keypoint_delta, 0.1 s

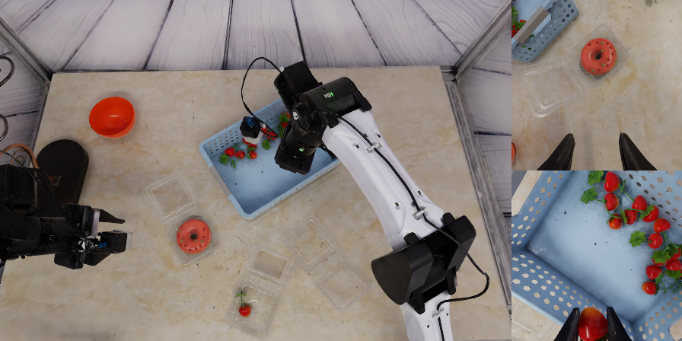R 68 639 280, -20 98 5, 32 1 95, 22. L -262 619 117, 52 84 18, -9 26 -96, 42. Camera 761, 0 93 37, 100 0 0

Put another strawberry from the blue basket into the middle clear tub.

R484441448503501512492497505 L500500500501499504500502495
